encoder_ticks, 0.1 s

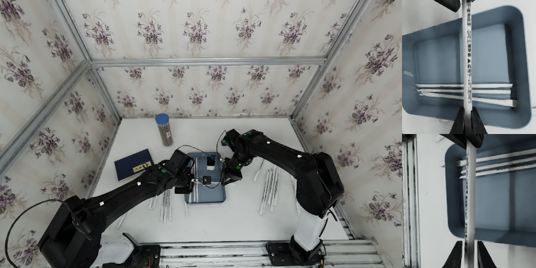R joints 30 112 85 -67 -31 -53, 253 -49 103, -30 43 -85, 94 -3 -34, 16. L joints -36 82 49 -28 12 59, 255 81 95, 27 -43 -86, -94 5 -33, 6. Camera -60 51 789, 65 -1 -76, -2 -100 0
2387,3323,3018,1284,1694,1443,16,1640,2983,2605,1729,2181,2717,6

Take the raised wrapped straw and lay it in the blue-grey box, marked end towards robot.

2333,3289,3012,1238,1698,1411,17,1640,2983,2605,1729,2179,2717,4
